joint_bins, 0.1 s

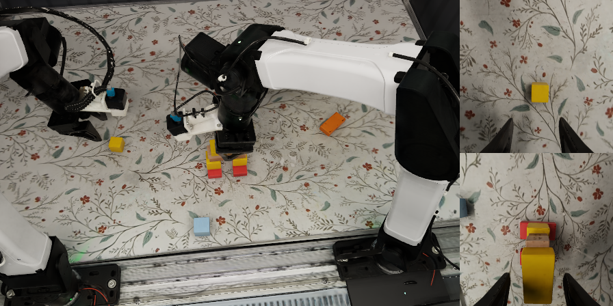R joints 48 106 83 -61 -6 -43, 228 -18 96, -2 15 -99, 100 3 -2, 54. L joints -1 102 73 -64 20 100, 304 244 77, -7 -33 -94, -98 18 1, 49. Camera -114 11 708, 46 -5 -88, -10 -100 0

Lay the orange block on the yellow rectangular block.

128 128 136 120 128 128 145 128 128 128 128 128 128 130
